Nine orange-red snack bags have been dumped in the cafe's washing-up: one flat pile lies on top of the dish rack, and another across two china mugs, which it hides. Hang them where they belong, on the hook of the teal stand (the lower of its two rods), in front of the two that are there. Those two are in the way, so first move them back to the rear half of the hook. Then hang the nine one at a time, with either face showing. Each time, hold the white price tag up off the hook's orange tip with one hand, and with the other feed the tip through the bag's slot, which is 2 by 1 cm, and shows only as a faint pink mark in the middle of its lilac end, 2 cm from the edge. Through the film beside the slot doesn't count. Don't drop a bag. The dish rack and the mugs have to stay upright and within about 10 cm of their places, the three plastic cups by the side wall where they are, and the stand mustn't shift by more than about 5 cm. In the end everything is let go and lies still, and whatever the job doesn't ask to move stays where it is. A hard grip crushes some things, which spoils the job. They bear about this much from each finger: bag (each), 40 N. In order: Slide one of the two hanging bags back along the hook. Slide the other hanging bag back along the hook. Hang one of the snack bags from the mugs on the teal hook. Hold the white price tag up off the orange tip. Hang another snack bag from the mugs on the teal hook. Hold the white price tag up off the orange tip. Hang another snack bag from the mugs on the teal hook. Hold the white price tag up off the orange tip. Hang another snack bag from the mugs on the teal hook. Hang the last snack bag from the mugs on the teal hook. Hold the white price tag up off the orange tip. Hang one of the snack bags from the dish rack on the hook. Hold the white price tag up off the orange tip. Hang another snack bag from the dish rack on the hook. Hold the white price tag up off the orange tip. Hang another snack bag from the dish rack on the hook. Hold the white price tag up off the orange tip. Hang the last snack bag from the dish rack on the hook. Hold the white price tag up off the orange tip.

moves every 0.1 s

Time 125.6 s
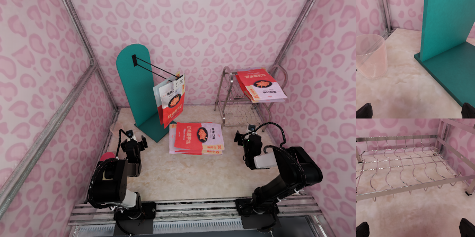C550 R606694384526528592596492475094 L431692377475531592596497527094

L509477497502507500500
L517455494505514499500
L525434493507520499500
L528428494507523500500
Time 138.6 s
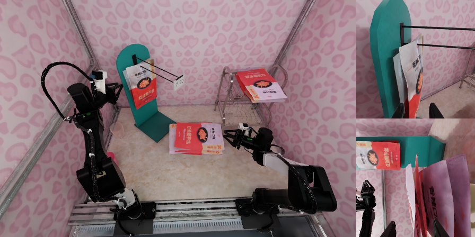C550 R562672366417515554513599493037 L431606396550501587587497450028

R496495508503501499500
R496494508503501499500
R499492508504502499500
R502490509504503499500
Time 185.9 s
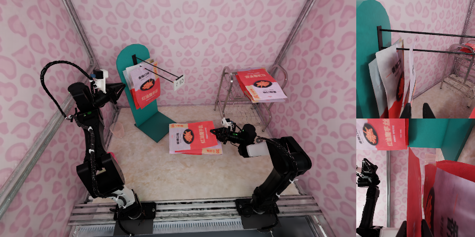C550 R544674372405502532504600505012 L436605394565497576576491435014

R500497501
R500497501
R500498500
hold
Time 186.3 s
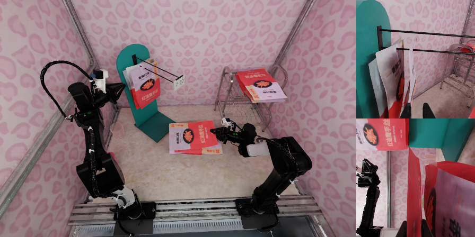C550 R544673372405502532504600505012 L436605394565497576576491435014

hold
hold
hold
R501491500501500502500 L511501490497500497500
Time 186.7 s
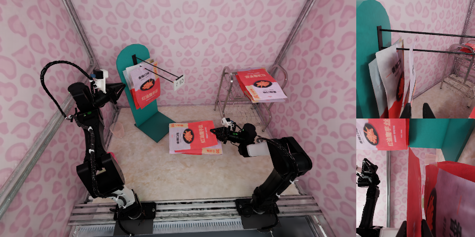C550 R544673372405502532504600505012 L436606394565497576576491435014

R502483500501501504500 L522503480494500493500
R503480500501500505500 L526501475493499492500
R504474499502501506500 L531493470493499491500
R504472498502501506500 L532492469493499490500
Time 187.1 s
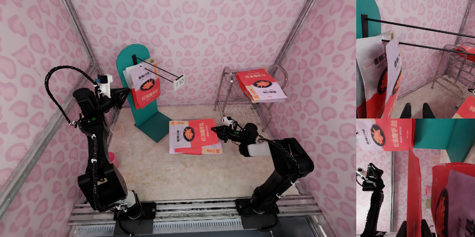C550 R544668372406499533501600506012 L443607387565498576575482436014

R503474497502501506500 L527498474492499490500
R503473494502503506500 L527502475490498489500
R504472491501505505500 L527503475488498488500
R505475491500506505500 L525503477489498488500
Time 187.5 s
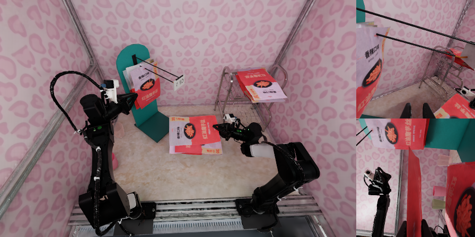C550 R545658369406493533497599512012 L453608378565498576572470438014

R505477487497511504500 L526502475489498488500
R505483486493515504500 L526502475489497488500
R505490488490516504500 L524504478489497489500
R504489488490517503500 L524504476488497489500
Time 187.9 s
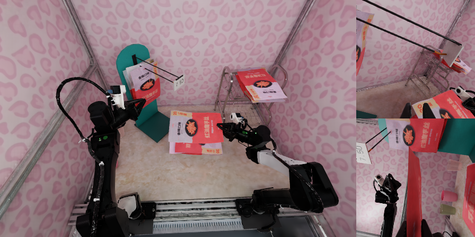C550 R546646361409488541495598517012 L463608369565498576568458440014

R505492491489519503500 L524504476488497488500
R506498495489519502500 L522506479488497489500
R507497494490520501500 L523506478488496489500
R508498495489521501500 L523506478488496488500
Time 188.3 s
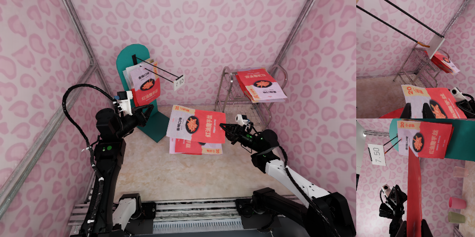C550 R546638354416487552494599515012 L472609360566499575563446444014

R508500497489520501500 L520506481488496489500
R509494495491521501500 L520505480488495489530
R510489496492522500500 L521504480488494489530
R510486497494520500500 L519506481489494490516
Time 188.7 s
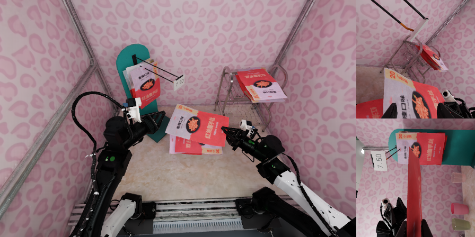C550 R547635347424491564495600508012 L483610351567500574556435449044

R511477495497521501500 L517506482489493489500
R512475495498521501500 L514505485489492490500
R511477495498520501500 L514504487490493490500
R512480500499517501500 L507502493492492492500
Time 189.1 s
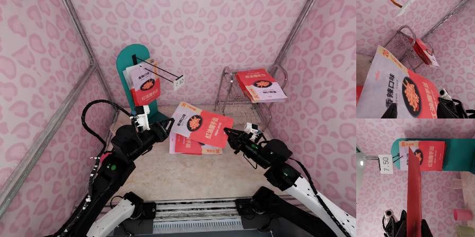C550 R547629341432494573497600506012 L491612343568502574550426456044

R513480502500517502500 L498501501495491495500
R511481502501516502500 L494499505497492497500
R509478499502513503500 L494498505499495498500
R509475499503511504500 L496497502500497498500
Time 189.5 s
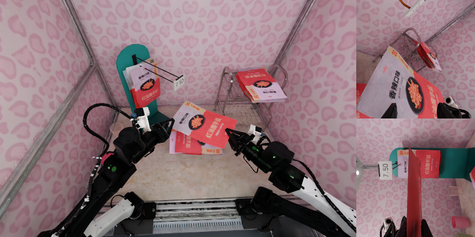C550 R548628340440498580501600503012 L490613344563504577551423462044

R510474500504511505500 L498496501
R508475500504510505500 L499496500
R506476499504508505500 L499496500
R505477499503508505500 L500496499
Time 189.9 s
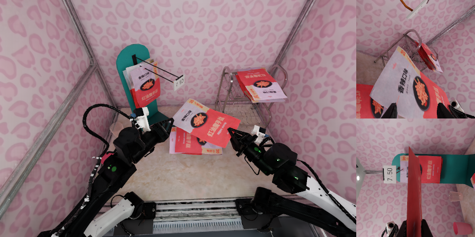C550 R550625338445497584502600504012 L490613344562504579552423463044

R505478499503507506500 L500496499
R504480500503506506500 L500496499
R503483502503504505500 L500497499
R502485503503503505500 L500497499
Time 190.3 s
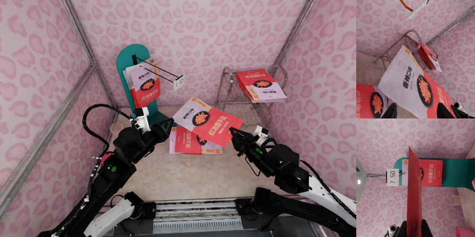C550 R551623338449497586501600504012 L490613344562503579551423463044

R500485502503502505500 L500497500
R500484502503501505500 L501498500
R499485502503501505500
R500484501503501506500
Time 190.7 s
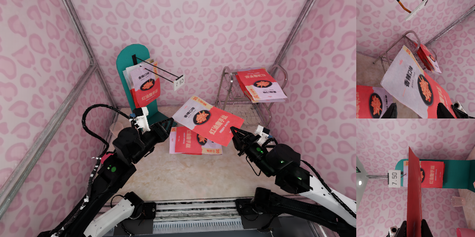C550 R551622338450496586500600505012 L489612344562502579551423462044

R500487501503501505500
R499491500502500504500
R498494500
R498497500
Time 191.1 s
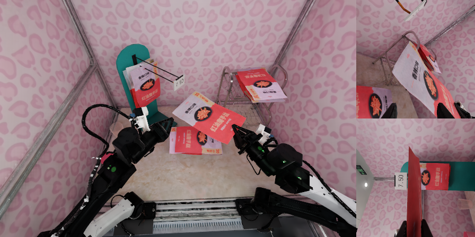C550 R552619338452492587497600507012 L489612344562502579551423462044

R498499500
R498501499
R499502499
hold
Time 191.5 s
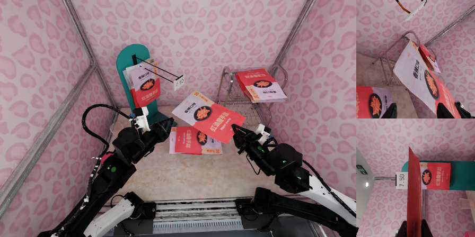C550 R551618338451491587496600508012 L489612344562502579551423462044

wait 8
R499502500
R499502500
R499502500
L503501504494501494500
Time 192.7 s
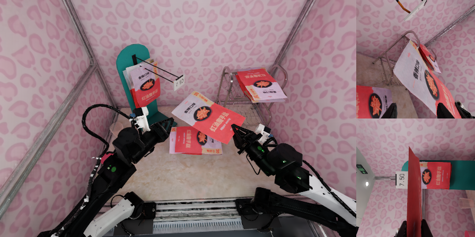C550 R551618338451491587496600508012 L490612344562502579550422462044

L506502508489502488500
L508501511485502482500
L511501513483503479500
L511499515482502478500
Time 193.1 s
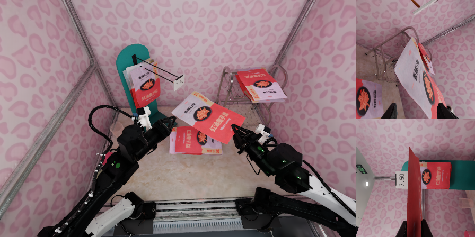C550 R551619338451492587496600508012 L492614347564504577538412473044

L511498515483502477500
L514496518484502478500
L516495520485501479500
L517493522488500482500
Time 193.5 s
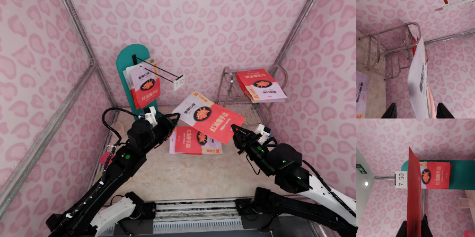C550 R551619338451492587497600508012 L498618353565507575522403490044

L516489521491500484500
L514483518495500486500
L507477511499499488500
L506475508500499489500
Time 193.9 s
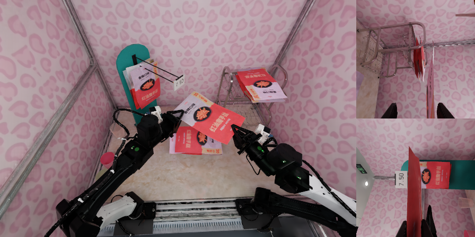C550 R551619338451492587497600507012 L502621360565509575513401500044

L505477507500500490500
L506480508500500491500
L506483508500500493500
L505483507500499493500
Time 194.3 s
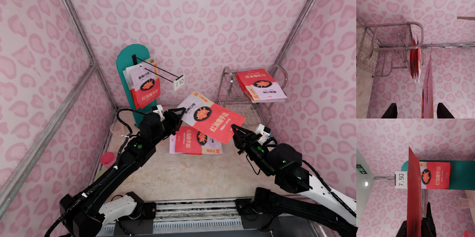C550 R551619338451492587497600507012 L505620362566507575508400503044

L505482506500499493500
L505481506500500493500
L503482506501499494500
L501483504502499495500
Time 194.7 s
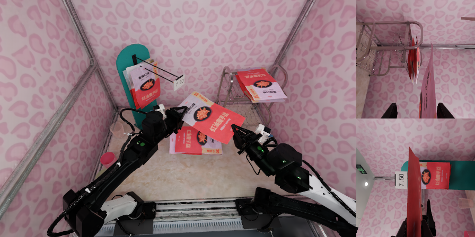C550 R551619338451492587497600507012 L506620364566507575504400505044

L500483502502499496500
L499483501502499497494
L499484501502499497494
L499485501502499497488
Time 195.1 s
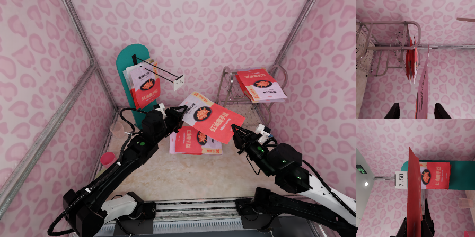C550 R551619338451492587497600507012 L506618364566505575503400504036

L499489501502499498488
L500494501501500499488
L500497501500500499488
L500498501500500500488
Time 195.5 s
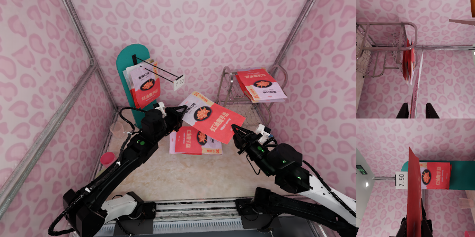C550 R552619338451492587496600507012 L507617364566504575502400504018

L499498500500500500489
L499497499501500500491
L499497499501500500494
R499502500
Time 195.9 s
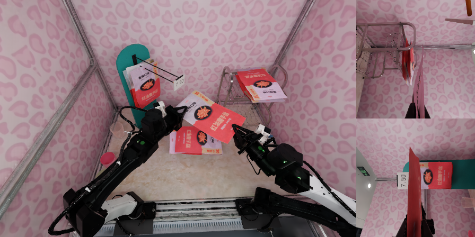C550 R552618338451491587493600506012 L507616364566503575502400501006

R499502500501500496500
R499502501502500496500 L499502499
R499502501502500496500 L499502500
R499502500502500496500 L499502500498500499506
R499502500501500496500 L499502499
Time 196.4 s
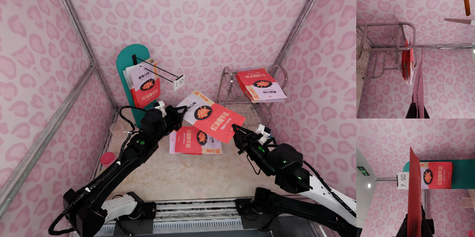C550 R552618338451491587493600507012 L507615364566502575503400501005

R499502501501500497500 L500502499
R499502501 L500502499
R499502500 L499502499
R499502500 L499503500
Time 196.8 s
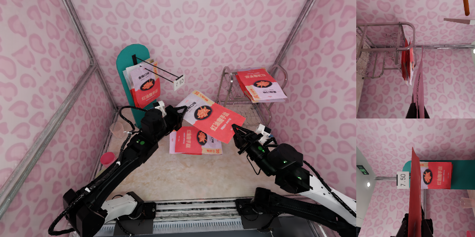C550 R552618338451491587495600508012 L507615364566502575502400501005

R499502500 L500503500
R500502501 L500503499
R499502500 L500503500
R499502500 L500503500
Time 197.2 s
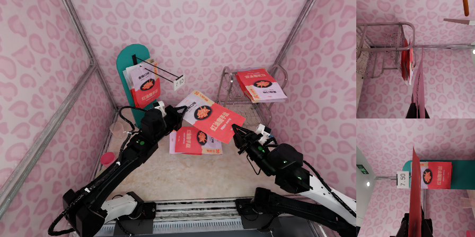C550 R551618338451491587495600508012 L506615364566502575502400501005

R499502500 L500503500
R500502501 L500503500
R500502501 L500503500
R499502500 L500503500
R499502500 L501503500
R500502501 L500503501
R500502501 L500503501
R500502500 L500503501
L501503500
L501503500
L500503500
L500503501
L500502501
L501502500
L501502500
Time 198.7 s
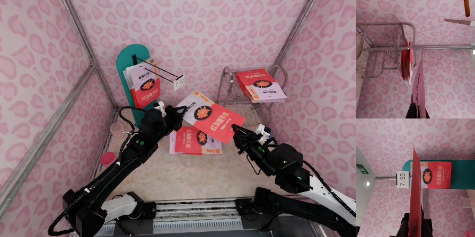C550 R551618338451491586495600508013 L506615364566502575501400502005

R500501501500500499540 L500502500
R500501501500500499540 L500502501
R499503500498500501532 L500494501504500500500
R499504501497500503509 L501478500510500498500
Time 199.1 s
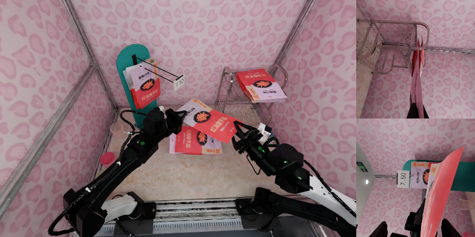C550 R551617338451490586498599511057 L506623364565512575504401513004

R499504501497500503505 L500474500511500498500
R500504501497500503500 L500474500511500497500
R500504501497500502500 L500474500511500497500
R500503501 L500476500510500496500
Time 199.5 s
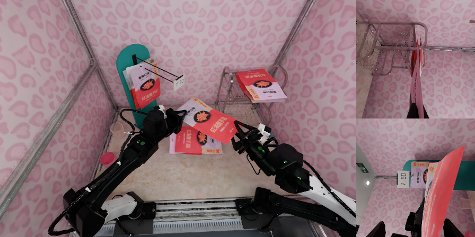C550 R551618338451490586496599509060 L506621364565510575505401509004

R509506491 L500478500508500496500
R518509482 L500482500505500496500
R524511478 L489484489508500502500
R526512480499502498500 L479485479511500508500
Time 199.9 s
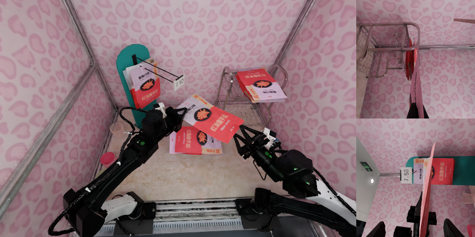C550 R556618332449487585491599510060 L506617363566505575505400502004

R520512489498503496500 L477486476511500510500
R510514501498504493500 L471489470512500513500
R505511510498504493500 L470499470511500517500
R502507510499502494500 L476511478506500517500
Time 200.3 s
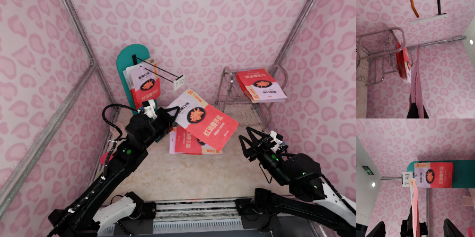C550 R561619332453488587491599509060 L497606354565495576512402483004

R496503512499500495500 L476516478506500520500
R490500513499496495500 L476519477507500522500
R487497517499495496500 L476520478509499525500
R488491518500495498500 L477518479511499526500
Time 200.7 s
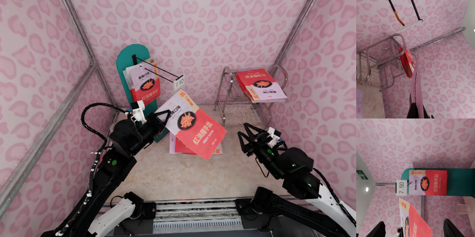C550 R561621338456492589497600507060 L488603346564494577529409469004

R481485517502492501500 L482519485512500527500
R476480518505491503500 L485521492511500527500
R470476521508491506500 L490521498510500526500
R467472523510491507500 L494519500510501524500
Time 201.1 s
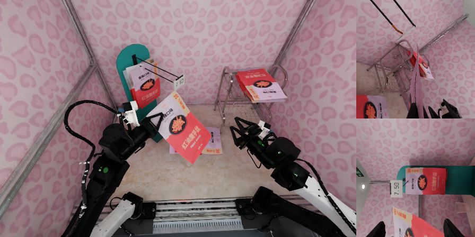C550 R554621346451494587498600506060 L482604344562496578548424457004

R472471518511492508500 L498517500508502520500
R473468518512493509500 L499515501508502518500
R473465517513493510500 L499514501507502517500
R470464520514493511500 L498514503508501517500
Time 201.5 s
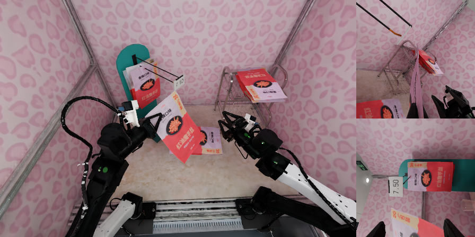C550 R543621355445489583494599509060 L481604344563496577559438449004

R480463512513495510500 L498514503505501513500
R479463513514495510534 L499514503505501513500
R478461514514495511534 L499514504505501514500
R472459519515494511518 L498514505507501515500
